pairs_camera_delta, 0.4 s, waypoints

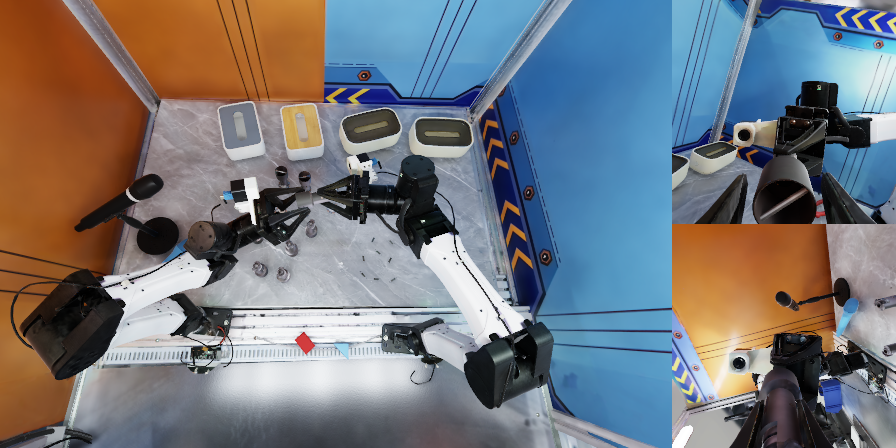R -24 -57 588, -99 -6 8, 4 52 85, 24. L -72 -45 583, 89 -43 -17, 25 77 -58, 54. Camera 849, 5 -33 -94

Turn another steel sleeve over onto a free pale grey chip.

R: position x=+0 y=+0 z=+0 grip=-12 | L: position x=+0 y=+0 z=+0 rotation rx=+0.0 ry=+0.0 rz=-0.1 grip=-30
